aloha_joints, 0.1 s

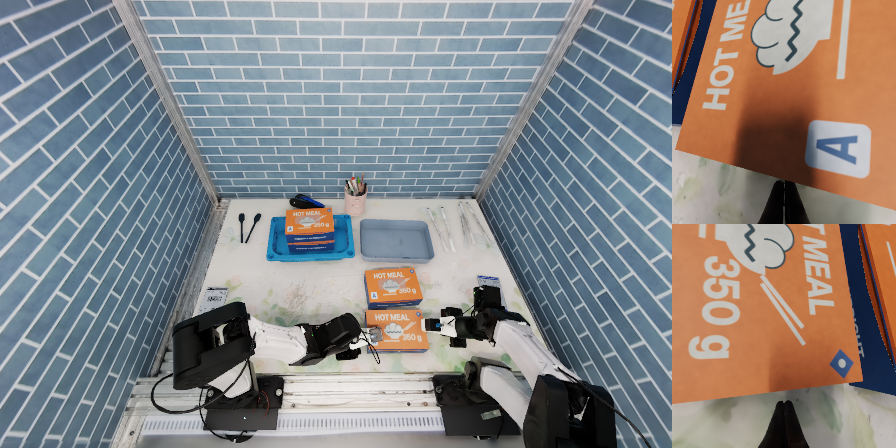R joints -11 55 17 -40 -40 -100, 162 -227 43, 28 60 -75, 95 -5 31, 0. L joints -69 87 27 14 -8 22, 145 -9 30, 36 -58 -73, -93 -15 -35, 0. Camera -131 69 876, 64 -1 -76, -1 -100 1
[-1.197, 1.526, 0.464, 0.249, -0.132, 0.389, 0.00, -0.191, 0.967, 0.303, -0.691, -0.706, -1.743, 0.00]

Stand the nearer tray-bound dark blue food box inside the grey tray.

[-1.201, 1.514, 0.438, 0.307, -0.168, 0.370, 0.00, -0.184, 0.957, 0.301, -0.719, -0.716, -1.719, 0.00]
